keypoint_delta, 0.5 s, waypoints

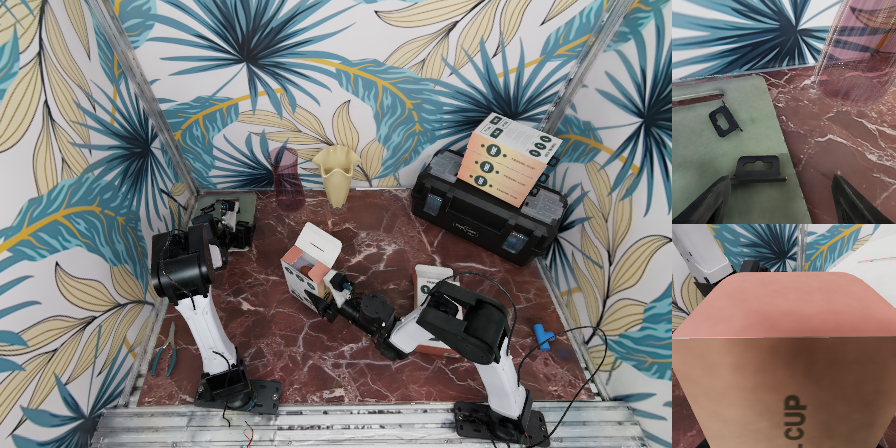R -54 768 395, -80 2 60, 60 1 80, 56. L -305 839 644, 23 46 86, 97 -4 -24, 72. Camera 883, 0 79 61, 100 0 0

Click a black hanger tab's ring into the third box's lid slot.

R500500500503500504497500496 L489501508495488514484481508
